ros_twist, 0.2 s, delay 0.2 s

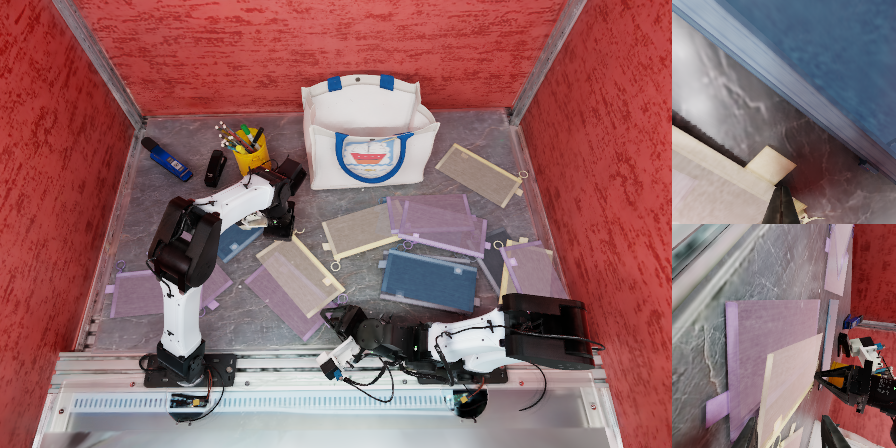R 103 -11 60, 46 75 -47, 28 38 88, 37. L 338 110 16, 1 -1 -100, 100 -10 1, 0. Camera -142 -30 982, 47 0 -88, -1 -100 -1

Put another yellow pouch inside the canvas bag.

right_twist: {linear: {x: 0.014, y: 0.019, z: -0.016}, angular: {x: -0.02, y: -0.01, z: 0.00}}
right_gripper: {position: 0.038}
left_twist: {linear: {x: 0.000, y: 0.000, z: 0.003}, angular: {x: 0.00, y: 0.00, z: 0.00}}
left_gripper: {position: 0.000}
